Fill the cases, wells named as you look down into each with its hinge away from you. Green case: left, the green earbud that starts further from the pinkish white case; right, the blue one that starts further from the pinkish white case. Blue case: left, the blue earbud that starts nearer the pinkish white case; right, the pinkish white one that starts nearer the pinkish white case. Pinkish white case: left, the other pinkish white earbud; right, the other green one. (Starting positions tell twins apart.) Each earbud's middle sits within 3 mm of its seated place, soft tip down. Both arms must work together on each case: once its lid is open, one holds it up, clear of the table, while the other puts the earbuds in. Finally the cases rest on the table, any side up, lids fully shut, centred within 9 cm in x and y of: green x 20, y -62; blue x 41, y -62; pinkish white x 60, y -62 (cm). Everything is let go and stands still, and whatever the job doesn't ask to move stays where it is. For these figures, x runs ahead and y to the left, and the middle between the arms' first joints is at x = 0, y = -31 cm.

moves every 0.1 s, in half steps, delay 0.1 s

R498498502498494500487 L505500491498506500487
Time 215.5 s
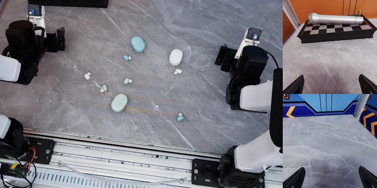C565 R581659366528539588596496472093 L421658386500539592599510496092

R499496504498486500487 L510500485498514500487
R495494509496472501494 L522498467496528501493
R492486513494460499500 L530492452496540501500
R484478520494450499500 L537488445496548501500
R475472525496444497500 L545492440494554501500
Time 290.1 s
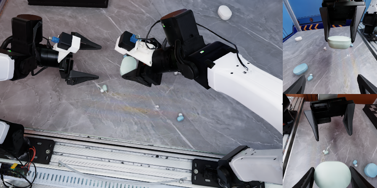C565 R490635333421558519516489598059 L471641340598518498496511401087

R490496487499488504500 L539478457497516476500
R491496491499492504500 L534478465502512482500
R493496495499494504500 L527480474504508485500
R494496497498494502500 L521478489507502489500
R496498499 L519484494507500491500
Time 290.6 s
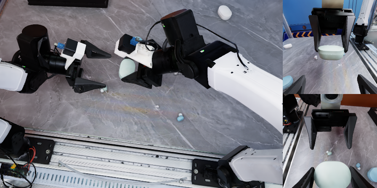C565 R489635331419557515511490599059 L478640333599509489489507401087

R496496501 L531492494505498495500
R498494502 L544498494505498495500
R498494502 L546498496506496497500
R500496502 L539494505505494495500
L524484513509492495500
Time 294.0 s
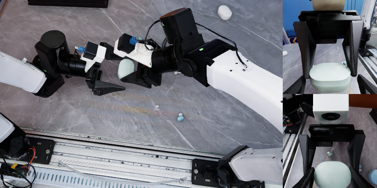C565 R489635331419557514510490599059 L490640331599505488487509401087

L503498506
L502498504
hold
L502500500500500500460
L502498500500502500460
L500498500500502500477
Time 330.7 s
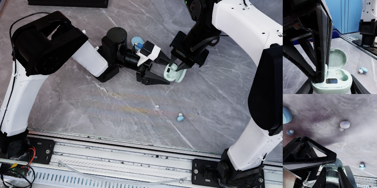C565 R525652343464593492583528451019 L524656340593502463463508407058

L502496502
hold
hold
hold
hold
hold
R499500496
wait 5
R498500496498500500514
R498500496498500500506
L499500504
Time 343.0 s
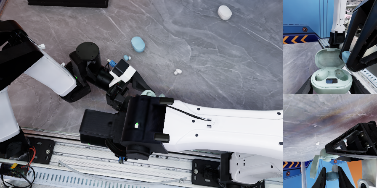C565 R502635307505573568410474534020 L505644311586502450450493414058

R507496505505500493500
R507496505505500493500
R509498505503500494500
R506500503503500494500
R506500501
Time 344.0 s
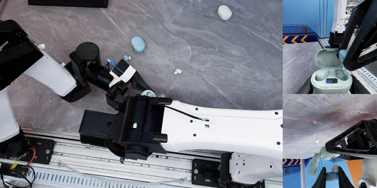C565 R503634308507571570409477533020 L505644311586502450450493414058

hold
R502502502
R504504503
R505504505
R505504507
R501500506
R499498504
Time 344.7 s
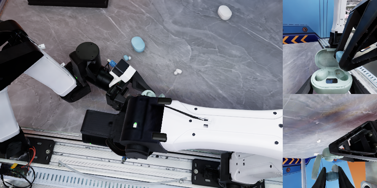C565 R505636309510571570408479534020 L505644311586502450450493414058

R494496503
R494496503
R494500503
R494504503
R494508501
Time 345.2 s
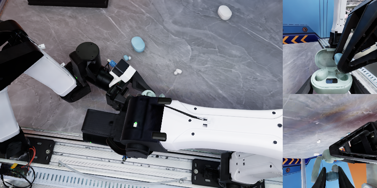C565 R504637309509571570408478534020 L505644311586502450450493414058

R492510501
R492506501
R492506501
R494506501
R494506501
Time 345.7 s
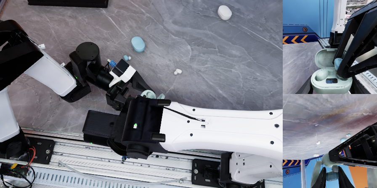C565 R504639309508571570409477534020 L505644311586502450450493414058

R496504501
hold
hold
hold
R498500500500498500514
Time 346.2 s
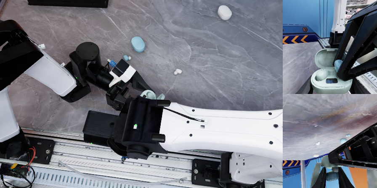C565 R504639309508571570409477534020 L505644311586502450450493414058

R498500500500498500505
hold
R506502497
hold
hold
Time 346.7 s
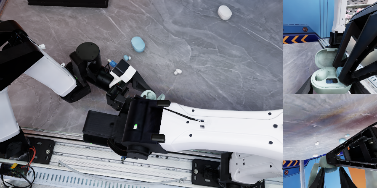C565 R503639309507571571409476533025 L505644311587502450450492414058

hold
R502492498
R502486500
R503462494
R507438489498502500500
R521418491500508500475 L490494501502500498490
R533414494502514500475 L483492506506496497490
R533440494502514500492 L484492504506496497490
R530464496504512498500 L471480512509490495490
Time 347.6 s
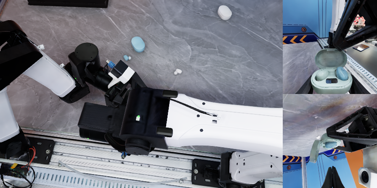C565 R506627309510571570409478536000 L503643310586502449449494414058

R524482499504510498500 L464480517511488495490
R514484500504508501500 L464482517509486495490
R502496504505506505500 L474488515508490497490
R497504504505504505500 L481496510506492499490
R493512507505504507500 L485500510504494499490
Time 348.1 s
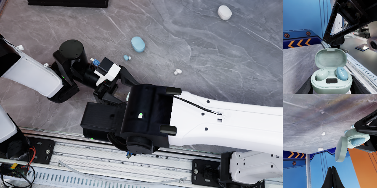C565 R510627308515571569410481539000 L497639312589501454454502411058

R491516505505502507500 L487500510502494502490
R489510505505502507500 L491502509
R489508505505502509500 L493502509
R487508508505502509500 L497504506
R489512507505502507500 L497508506
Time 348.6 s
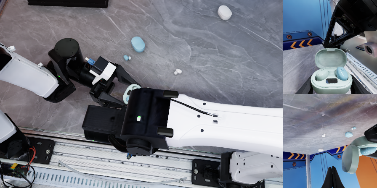C565 R509630308515571569410482539000 L496638312589501455455504411058

R489510507505502507500 L499508506
R489504505505502507500 L499506506
R491500505505502507500 L499504506
R491498505505502505500 L499502504
R493498505505502505500
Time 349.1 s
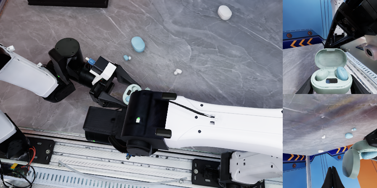C565 R509632308515571569410481539000 L495639313590502456456503410058

R493498505505502505500
R493498505505502505500
R495498505504502503500
R497498504
R498498502
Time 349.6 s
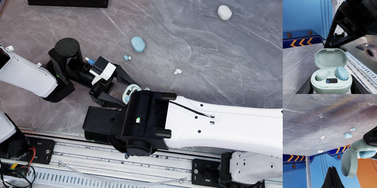C565 R508632309514570570411479539000 L495639313590502456456502410058

hold
hold
hold
hold
R508486501498500500500
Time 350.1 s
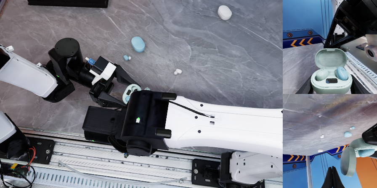C565 R508631309514570570411478540000 L495639313590502456456502410058

R518472500496498501500
R526440501488498504500
R530408500481496506500
R496414501473492511500
R464442499469486508500
R437496496470484502500
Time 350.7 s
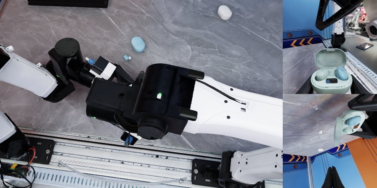C565 R508617312508575565414472543000 L495639313590502456456502410058

R425528495471484498500
R429540495478486499500
R445522495484490504500
R453516496489492509500
R459516497491494509500
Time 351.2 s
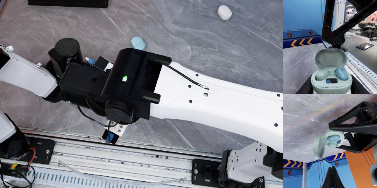C565 R498623312508582557411480541000 L495639313590502456456502410058

R462522499491494507500
R464524499493494505500
R469522498493494505500
R476518499495494505500
R481520496494494503500
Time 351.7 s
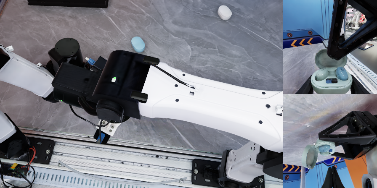C565 R493626313505582556412477541000 L495639313590502456456502410058

R486524498494496501500
R488526498494496501500
R488526498494496501500
R489520495494496501500
R489512495494496501500
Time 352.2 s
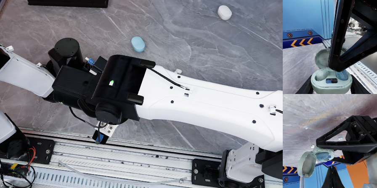C565 R492629313505582556412477541000 L495639313590502456456503410058

R491510495494496501500
R493510495494496501500
R493508495494496501500
R493508495494496501500
R496506497494496499500
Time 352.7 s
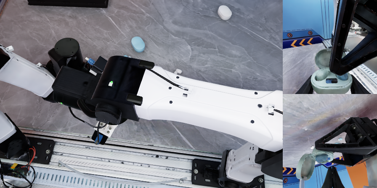C565 R492629313504583556412477541000 L495639313590502456456503410058

R498506498
R498504498
hold
hold
hold
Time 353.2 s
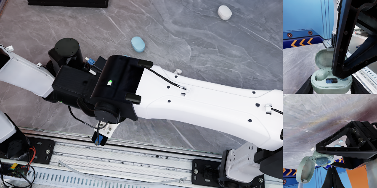C565 R491630313504584554411478540000 L495639313590502456456503410058

hold
R500500500
R498504500
R498510500
R498516502502502498500
R500520502
R500518502501504496500
R502512502
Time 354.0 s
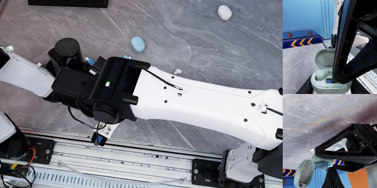C565 R491633313505584553411480540000 L495639313590502456456503410058

R502506502
R504502501
R504500501
R506502501
R506502501
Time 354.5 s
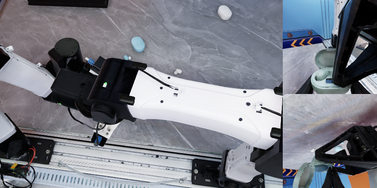C565 R491633313506584553411480541000 L495639313590502456456503410058

R510502499
R510498499
R510496497
R511496495
R511496495
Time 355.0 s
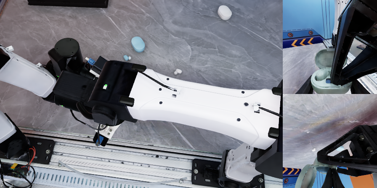C565 R492634313507583555411481542000 L495639313590502457457502410058

R511494493
R509494493
R511494493
R511496493
R509494493
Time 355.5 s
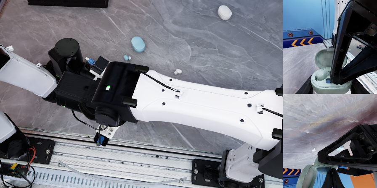C565 R492634313506583555412479542000 L495639313590502457457502410058

R509490493
R507486493
R505476495
R501466496
R501464496
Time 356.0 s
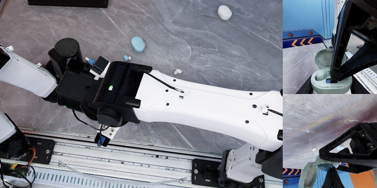C565 R493632313507583555411480541000 L495639313590502457457502410058

R496470499
R494482499
R492490499
R490494499
R488496500
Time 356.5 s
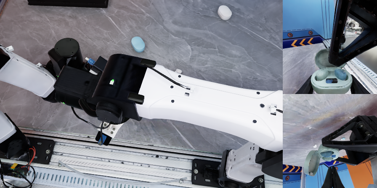C565 R494629312507583555411481542000 L495639313590502456456502410058

R488496500
R486496502
R488498502
R492500501
R494502501
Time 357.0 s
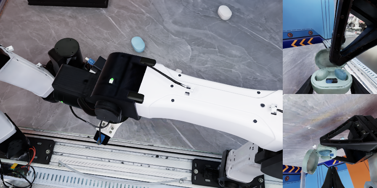C565 R493628312506584554411480541000 L495639313590502456456502410058

R496502501
hold
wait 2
R510488499
R520476495
R545462490500498502500
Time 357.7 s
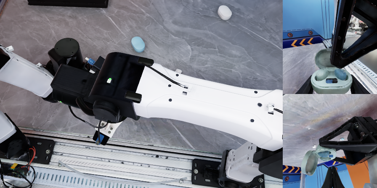C565 R493628312507584554411480541000 L495639313590502456456502410058

R567448485
R569450485501498504500
R575482484
R573516485497498494500
R565530488497498492500
